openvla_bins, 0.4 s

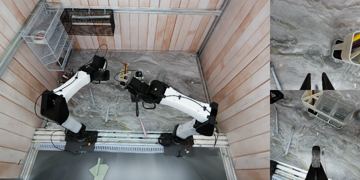R 11 22 804, -22 -2 97, 97 -10 22, 6. L -200 -93 989, 14 -2 99, 99 1 -14, 19. Camera 961, 0 -50 -87

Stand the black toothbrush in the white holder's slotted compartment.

119 84 135 164 114 123 0 99 138 139 98 110 114 53
